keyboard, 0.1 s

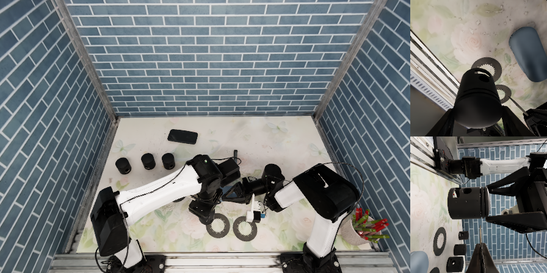R 71 740 324, -95 0 -31, -1 -100 1, 2. L 1 715 273, 0 100 -2, 51 1 86, 56. Camera 889, 0 77 64, 100 0 0

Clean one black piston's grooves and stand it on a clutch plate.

R> d7 f1 w3 e3 x2 L> a1 f1 w7 e3 x41
